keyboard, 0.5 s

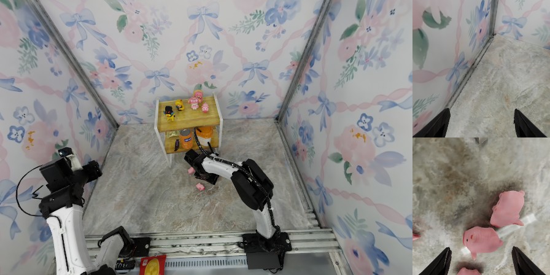R -17 851 405, 11 97 23, 89 1 -46, 69. L -513 611 338, -36 57 74, 90 0 44, 77. Camera 892, -3 78 62, 100 3 0

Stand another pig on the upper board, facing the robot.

R> d2 f10 w2 x1 L> x1
